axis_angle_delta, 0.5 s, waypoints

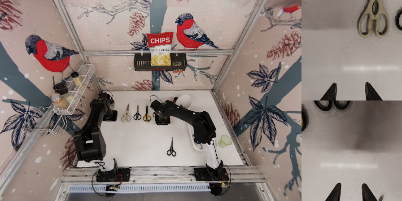R 321 -13 66, 11 1 -99, 3 -100 -1, 28. L 319 342 138, 20 0 -98, -1 -100 0, 38. Camera -148 70 883, 65 0 -76, -1 -100 0

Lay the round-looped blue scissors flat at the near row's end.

right position: -5.3 -5.0 2.7; rotation: 0.02 -0.95 -0.30 2.7; gripper: 2.8
left position: 0.0 0.0 0.0; rotation: 0.56 -0.42 0.72 0.4; gripper: 3.8
